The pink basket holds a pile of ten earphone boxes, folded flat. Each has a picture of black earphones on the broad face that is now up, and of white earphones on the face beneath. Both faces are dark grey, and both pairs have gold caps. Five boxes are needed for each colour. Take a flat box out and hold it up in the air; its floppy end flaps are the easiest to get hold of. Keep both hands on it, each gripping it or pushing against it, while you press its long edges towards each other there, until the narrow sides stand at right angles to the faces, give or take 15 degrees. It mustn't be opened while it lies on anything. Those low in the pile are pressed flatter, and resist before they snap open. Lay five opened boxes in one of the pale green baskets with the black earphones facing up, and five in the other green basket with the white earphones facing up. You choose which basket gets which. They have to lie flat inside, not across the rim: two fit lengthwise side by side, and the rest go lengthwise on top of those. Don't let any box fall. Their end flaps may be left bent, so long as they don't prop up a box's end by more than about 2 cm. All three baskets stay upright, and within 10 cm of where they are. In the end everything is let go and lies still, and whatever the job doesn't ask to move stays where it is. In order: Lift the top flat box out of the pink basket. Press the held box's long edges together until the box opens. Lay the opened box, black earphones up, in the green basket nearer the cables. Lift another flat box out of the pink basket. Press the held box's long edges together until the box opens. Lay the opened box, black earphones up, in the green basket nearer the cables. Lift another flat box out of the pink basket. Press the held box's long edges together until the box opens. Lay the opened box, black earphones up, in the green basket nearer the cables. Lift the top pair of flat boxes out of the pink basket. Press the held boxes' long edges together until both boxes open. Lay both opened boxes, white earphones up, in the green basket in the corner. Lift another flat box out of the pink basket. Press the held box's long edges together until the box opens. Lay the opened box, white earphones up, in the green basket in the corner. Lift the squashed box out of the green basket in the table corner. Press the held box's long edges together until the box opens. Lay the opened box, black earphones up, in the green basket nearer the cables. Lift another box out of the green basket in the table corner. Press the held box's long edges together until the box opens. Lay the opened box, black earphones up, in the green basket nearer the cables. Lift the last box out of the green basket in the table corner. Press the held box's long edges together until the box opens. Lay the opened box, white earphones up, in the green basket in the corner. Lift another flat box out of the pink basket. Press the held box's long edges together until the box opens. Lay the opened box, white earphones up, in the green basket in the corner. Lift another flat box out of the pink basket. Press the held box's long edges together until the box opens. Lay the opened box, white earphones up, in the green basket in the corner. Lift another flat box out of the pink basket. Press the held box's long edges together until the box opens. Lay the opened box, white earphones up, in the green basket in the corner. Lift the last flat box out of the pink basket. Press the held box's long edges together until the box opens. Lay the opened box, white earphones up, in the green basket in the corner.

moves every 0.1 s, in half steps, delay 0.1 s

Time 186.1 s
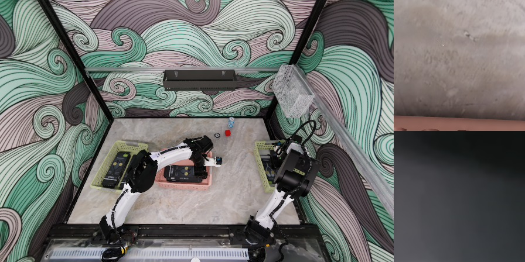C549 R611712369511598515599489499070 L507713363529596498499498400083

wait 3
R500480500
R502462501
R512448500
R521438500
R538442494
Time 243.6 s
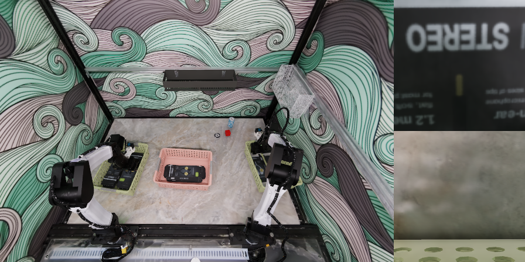C549 R587710396498593535599497512072 L404709366511598514599491488079

R485544506
R483544502496500507500
R482544499496500507500
R481542497496500507500
R481540497496500507500
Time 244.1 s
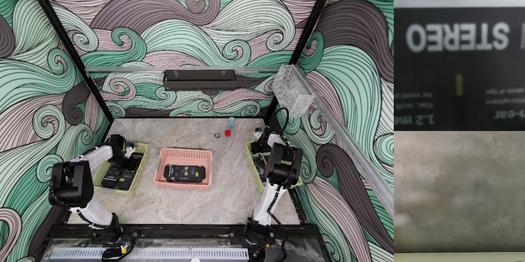C549 R587710398499593537599496512072 L404709366511598514599491488079

R481540497494500506500
R483534498494500506500
R489520499
R495512497
R496510495
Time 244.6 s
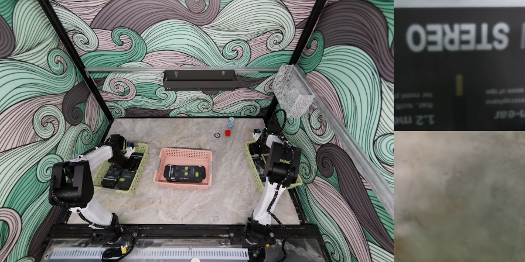C549 R586714398497593536599499511072 L404709366511598514599491488079

R497510494
R497510494
R497510494
R497508494
R497508494
R497508494
R497508494
R498508495
R498506495
R498506495
R498506495
R498506495
R498506495
R498506495
R498506495
R498506495
R498506495
R498506495497500501473
R498506495497500501473
R506504494496500498486
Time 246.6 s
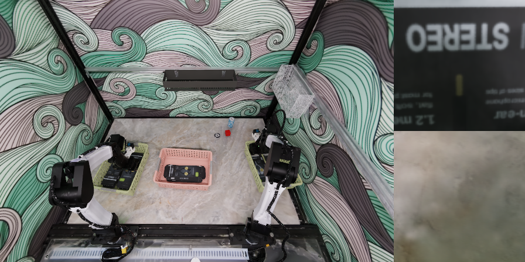C549 R584714399495593537599500512054 L404710366511598514599491488079

R506508489
R506506489
R506506489
R506506489
R504504489
R504504489
R503504490
R503504490
R503504490
R503504490
R503504490
R503504490
R503504490
R503504490
R503504490
R503504490
R503504490
R502498492497500501527
R501492494497500501527
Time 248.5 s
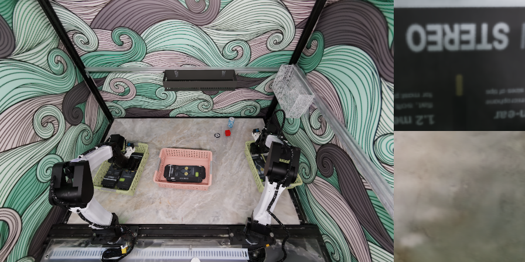C549 R585714399496592538599499512052 L404710366511598514599491488079

R493490492496494503515
R481488489496486503500
R481492489496486503500
R483496489497488501500
R484500491497490501500
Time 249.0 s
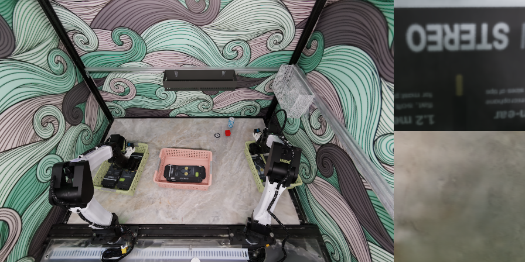C549 R586714398497593537599498513072 L404710366511598514599491488079

R487504491496492503500
R486506492498494504500
R487508491498494504500
R487508491498494504500
R487508491498494504500
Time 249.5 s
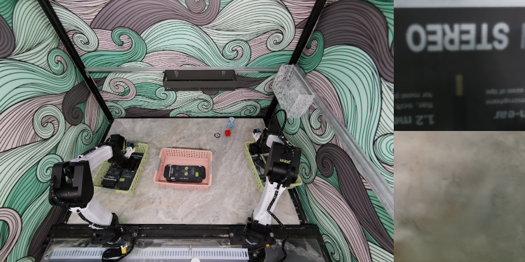C549 R586714398496593537599498514072 L404710366511598514599491488079

R487508491498494504500
R487506491496496503500
R487506491496496503500
R487506491496496503500
R487506491496496503500
R487506491496496503500
R487506491496496503500
R487506491496496503500
R487506491496496503500
R487506491496496503500
R487506491496496503500
R497506496496502503500
R508504502496508503500
R513504501496508503500
R516504500499506502500
R518502501
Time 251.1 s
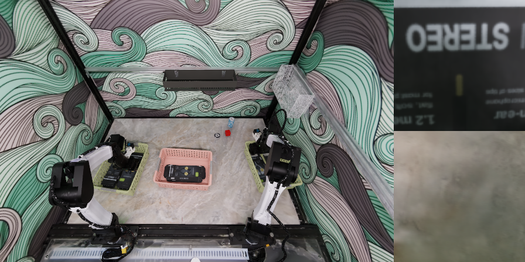C549 R586715398495593536599500514072 L404710366511598514599491488079

R521502500
R514480496
R512458491498504499500
R510444465494504499500
R509430439492502498500
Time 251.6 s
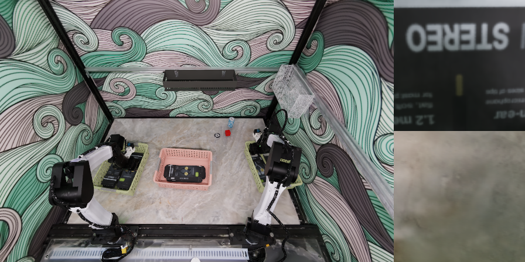C549 R586714398494594535599501513072 L404710366511598514599491488079

R509420409489502496500
R511408397491502495500
R517412436501502494500
R519422478511502492500
R519436515519502490500
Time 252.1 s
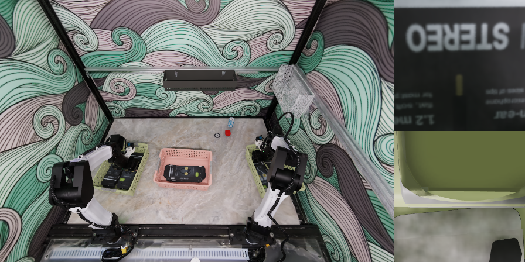C549 R585710377492598517599506513072 L404710366511598514599491488079

R518440530524502490500
R520438538526502489500
R522436539526502489500
R519440540526502489500
R516448536523502492500
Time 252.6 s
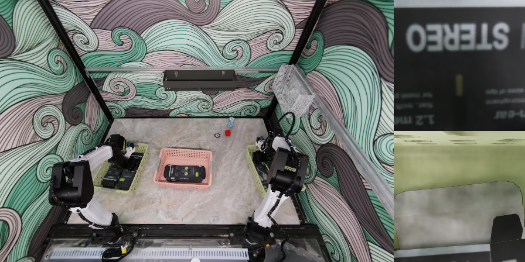C549 R585708376493598516599505512072 L404710366511598514599491488079

R513462530517502494500
R511480522511500497500
R506494510
R503500504
hold
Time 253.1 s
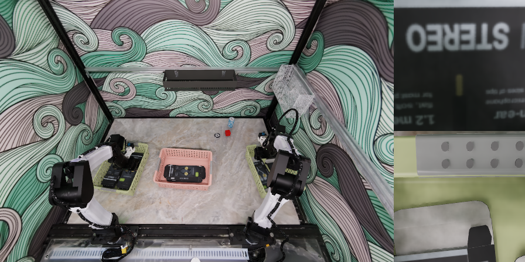C549 R587703380496597525599501512073 L404710366511598514599491488079

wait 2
R497504501
R497504501
R497504501
R497504501
R498504499
R498504499
R489512517510492503500
R482522533519486503500
R477532542523482504500
R475542537523482504500
R477546529516486504500
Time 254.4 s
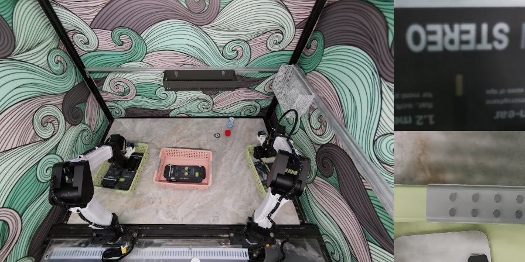C549 R586703385494594534599500517073 L404710366511598514599491488079

R482552520510490503500
R485552510505492503500
R487552502
R488546498
R490542497
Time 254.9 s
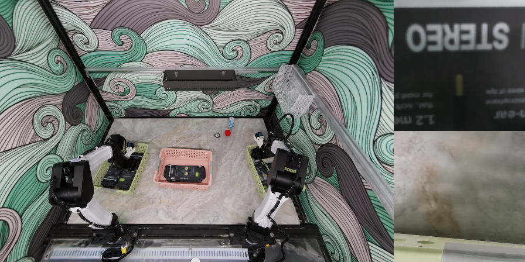C549 R585709388492591541598499522073 L404710366511598514599491488079

R489538494
R490540490
R488536489495500502500
R489532487494500503500
R489528487494500503500
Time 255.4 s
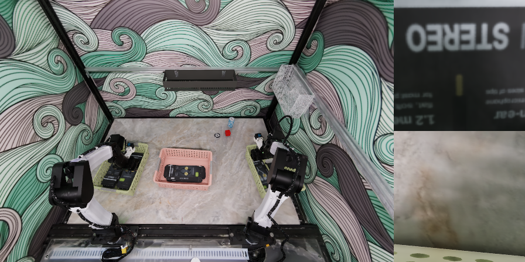C549 R585711389492590542597499522073 L404710366511598514599491488079

R489526487494500503500
R489528487494500503500
R489528487492500502500
R490524490494500503500
R492514493
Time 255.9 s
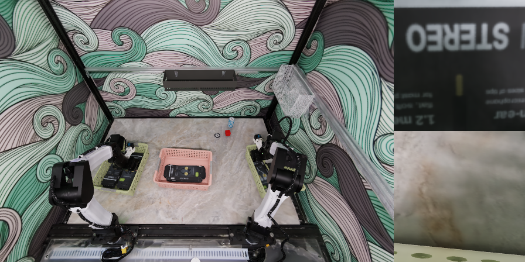C549 R584714388491591541597499523073 L404710366511598514599491488079

R496508495
R497506494
R497506494
R497506494
R497506494
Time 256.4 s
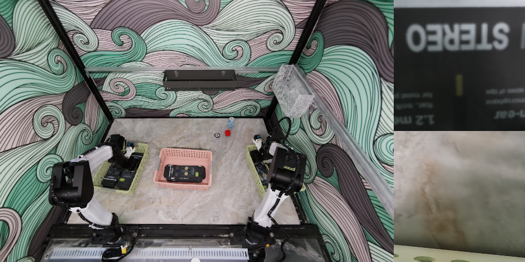C549 R584714388491591541597500522073 L404710366511598514599491488079

R497506494
R497506494
R497506494
R497504494
R497504494
R497504494
R497504494
R497504494
R497504494496498500495
R497504494496498500495
R498504495496498500490
R500504496496500498490
R505502496496500498490
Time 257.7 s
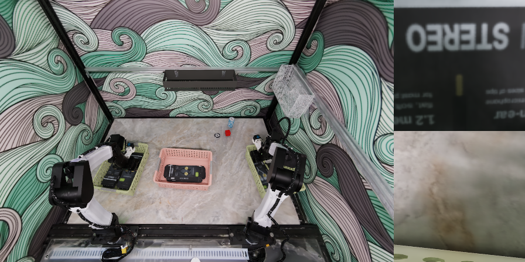C549 R583714388489591540597501523063 L404710366511598514599491488079

R508502498497502496493
R508502498
R510502499
R509502500
R509502500
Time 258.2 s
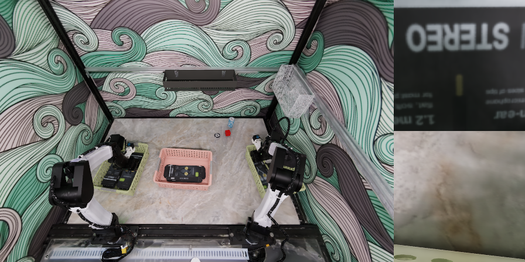C549 R582714388489591540597501524054 L404710366511598514599491488079

R507502499
R507502499
R507502499
R507502499
R507502499
R507502499
R507502499
R507502499
R507502499
R505502498
R504502500
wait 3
R501492498
R501482498
R503474499502498501500
R501466503
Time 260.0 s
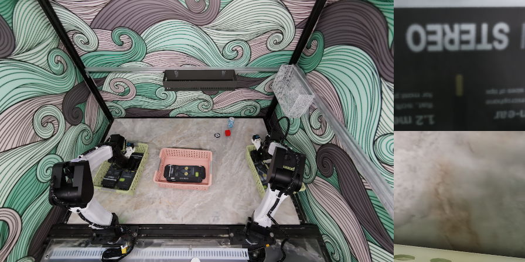C549 R583714388490592539597500523054 L404710366511598514599491488079

R493464505517488507500
R486464508530478512500
R478462511543468517500
R473460512551460519500
R468462517554456518500
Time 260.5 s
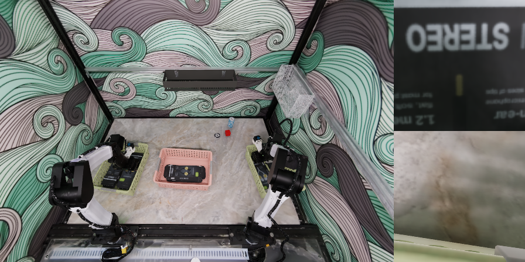C549 R583714387486588545596501529054 L404710366511598514599491488079

R463462518555456517500
R465472517545464514500
R466482516535470510500
R470488513526478507500
R469494510518482508500
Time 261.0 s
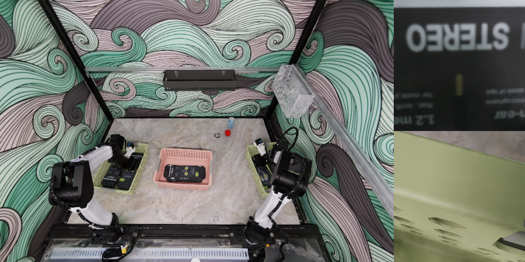C549 R583714388474577558591499542054 L404710366511598514599491488079

R472500510514484508500
R474506506510486508500
R476506503508488507500
R475504500505490507500
R476504498505490507500
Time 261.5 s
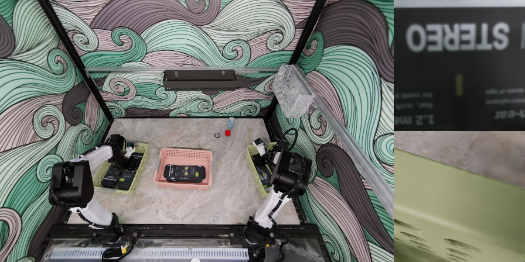C549 R582713389471573561589498545054 L404710366511598514599491488079

R477504496503490506500
R477504496503490506500
R477504496503490506500
R477504496503490506500
R477504496503492506500
R477504496503492506500
R477504496503492506500
R477504496503492506500
R477504496503492506500
R478504495503492506500
R477496496503492506500
R478490495503492506500
R478486495503492506500
R478482495503492506500
R479482497503492506500
R479482497504492505500
R479482497504492505500
R480482498504492505500
R479482497504492505500
R479482497504492505500
R480482498504492505500
R479482497504492505500
R479482497504492505500
R479482497504492505500
R479482497504492505500
R479482497504492505500
R479482497504492505500
R480470498504492505500
R479460497504492505500
R479448497504492505500
R479438497506492506500
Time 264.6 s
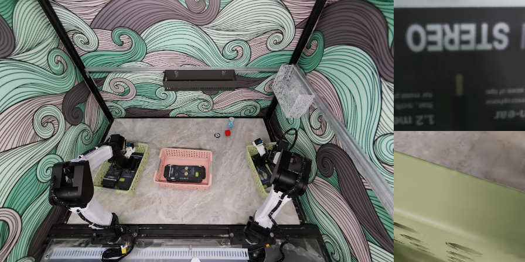C549 R582713389471574561589498545054 L404710366511598514599491488079

R479440500508492507500
R480442507511490506500
R482442515516490504500
R484442516518490505500
R483442518518490505500
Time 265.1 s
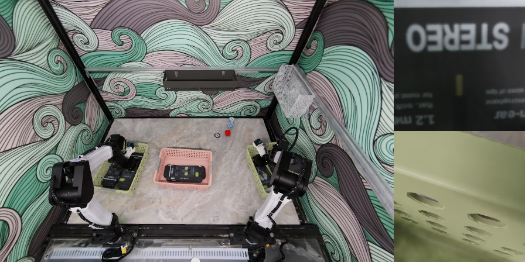C549 R581714386471577557589501545054 L404710366511598514599491488079

R483442518518492505500
R484442521518492505500
R486448525520492504500
R488462521516492504500
R491480513511494504500
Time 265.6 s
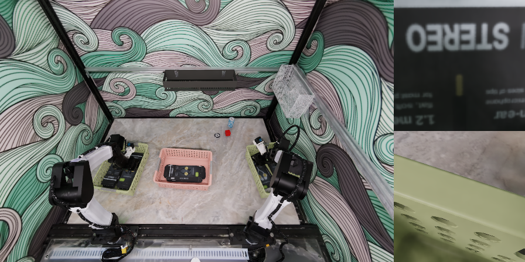C549 R580708387469575559589500546054 L404710366511598514599491488079

R495492509505496503500
R499496506
R500498504
hold
hold
